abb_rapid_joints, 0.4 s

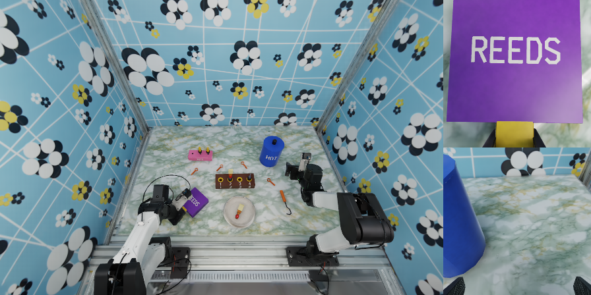R joints -1 88 25 40 3 1, 396 -319 99, 92 -7 -39, -8 -100 0, 93. L joints 2 53 22 -39 18 41, 180 257 36, 31 -29 -90, -68 -74 0, 28. Camera -116 65 884, 62 0 -78, 0 -100 -1
T_ROB_R: MoveAbsJ [-0.6,87.6,24.8,39.9,3.1,1.4], vmax, fine, tool0;
T_ROB_R: g_MoveTo 93.0;
T_ROB_L: MoveAbsJ [2.0,53.3,22.0,-39.1,17.6,41.1], vmax, fine, tool0;
T_ROB_L: g_MoveTo 28.0;

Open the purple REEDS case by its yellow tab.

T_ROB_L: MoveAbsJ [-10.7,65.4,39.4,-56.9,3.6,30.1], vmax, fine, tool0;
T_ROB_L: g_MoveTo 26.0;
